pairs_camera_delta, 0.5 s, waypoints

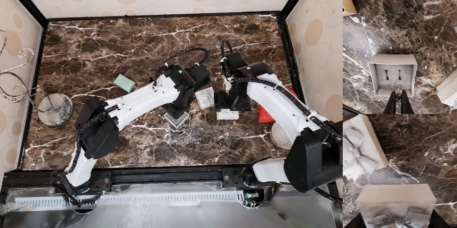R 207 -22 757, 2 31 95, 100 -1 -1, 76. L 26 -13 779, 1 31 95, 69 -69 22, 8. Camera 811, -1 -30 -95

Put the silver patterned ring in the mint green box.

R: position x=+0 y=+0 z=+0 rotation rx=+0.0 ry=+0.0 rz=+0.1 grip=-3 | L: position x=-72 y=-11 z=-12 rotation rx=-0.1 ry=+9.8 rz=+32.4 grip=-4
